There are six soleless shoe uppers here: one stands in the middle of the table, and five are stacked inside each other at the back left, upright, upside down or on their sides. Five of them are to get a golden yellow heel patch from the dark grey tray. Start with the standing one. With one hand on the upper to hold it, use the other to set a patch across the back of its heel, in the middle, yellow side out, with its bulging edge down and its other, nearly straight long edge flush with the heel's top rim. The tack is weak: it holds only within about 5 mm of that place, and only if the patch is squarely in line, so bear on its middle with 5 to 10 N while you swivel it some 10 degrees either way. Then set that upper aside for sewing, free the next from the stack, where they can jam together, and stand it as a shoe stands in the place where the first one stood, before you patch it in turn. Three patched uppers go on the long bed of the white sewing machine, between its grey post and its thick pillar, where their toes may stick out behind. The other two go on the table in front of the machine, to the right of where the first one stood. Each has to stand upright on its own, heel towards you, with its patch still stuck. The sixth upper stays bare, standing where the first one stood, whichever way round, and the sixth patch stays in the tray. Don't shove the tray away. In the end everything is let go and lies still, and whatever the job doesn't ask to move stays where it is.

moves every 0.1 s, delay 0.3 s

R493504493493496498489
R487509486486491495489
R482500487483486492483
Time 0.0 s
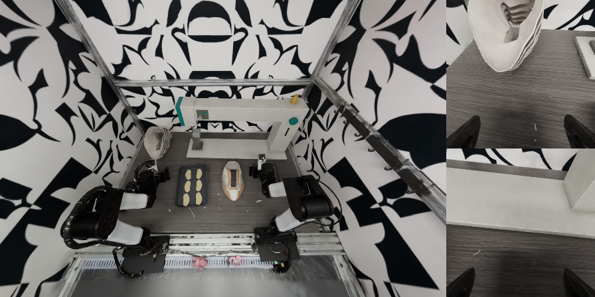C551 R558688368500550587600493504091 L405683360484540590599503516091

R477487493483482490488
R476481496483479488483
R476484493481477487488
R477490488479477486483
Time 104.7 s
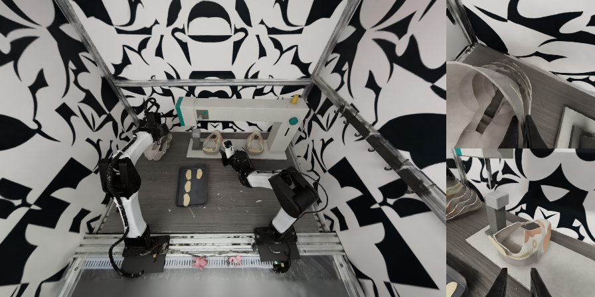C551 R501658377448519583584493554023 L405655413478565573591486540006

R499493488516483490500 L501487497
R498493490513486493500 L500495499
R499494493511490495500 L499503500
R503496495509492495500 L499506500
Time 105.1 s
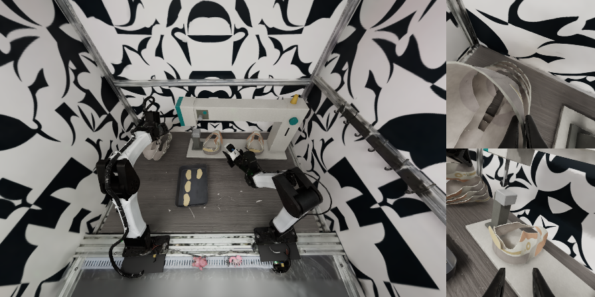C551 R505658375438515577571471564027 L405651412478564574591486539006

R505498497508494495500 L500505500
R504498497508494495500 L500505500
R503499497507495496500 L499505500
R500499497504495498500 L499505500
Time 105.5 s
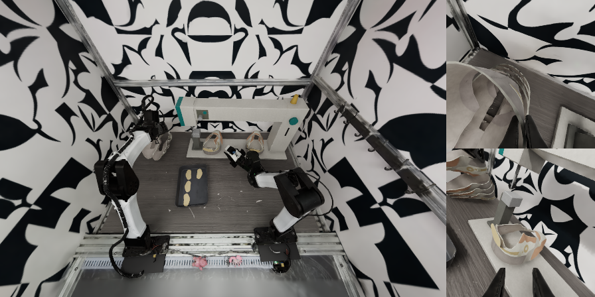C551 R507657374433513573564460566027 L405649411478563574591486539006

R498499497503496500500 L499505500
R498498497502496501500 L500505500
R498498497501497501500 L500505500
R498499498 L500505500
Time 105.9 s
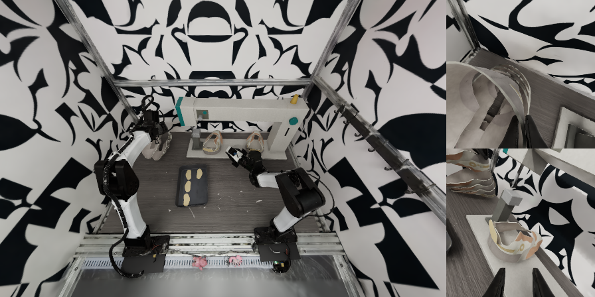C551 R508657374432512572560453565027 L405649411478563574591486539006

R498499498 L500505501
R498499498 L500504501
L500503501
L500503501
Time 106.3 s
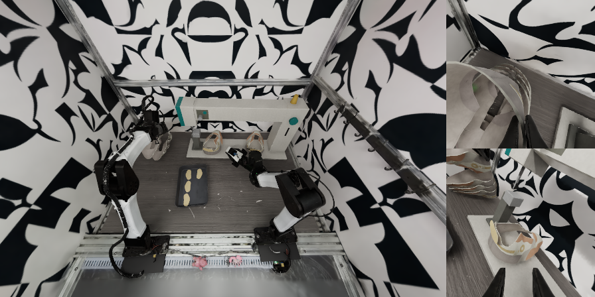C551 R508657373431512571559452565027 L404649411478563574591486539006

L500503501
R500502500 L500503501
R501503501 L501503501
R501503501 L501503501
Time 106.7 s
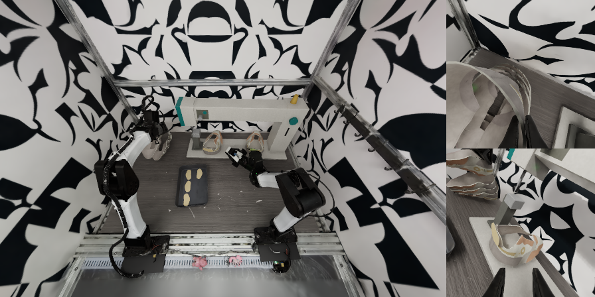C551 R508656373429511570558452566027 L404649411478563574591486539006

R500502501 L500503501
R500502500 L500502501
R500503500
R500503500
R500502500
R499502500
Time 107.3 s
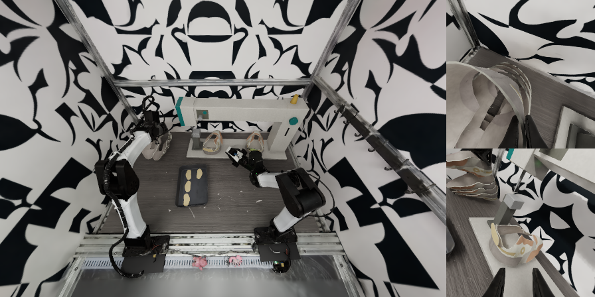C551 R508656373430510570558452566027 L404650411478564574591486539006

R500502500
R500502500
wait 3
R498499498504498499500 L513497493500504497495
R496497496509496498500 L526496486499508494495
R495494493514494497500 L539494479498512491495
R495491493514494497500 L539487479500512491495
R495490493516494496500 L542475477502512490495
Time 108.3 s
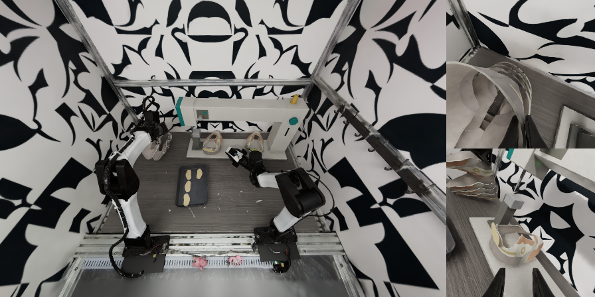C551 R508656373429510570558452566027 L405652411478565573591487539006

R496491494517493494500 L542471475503512490495
R496495493518493493500 L545473471502512489495
R497497494516494494500 L538479475501510490495
R497497494516494494500 L537481474501510490495
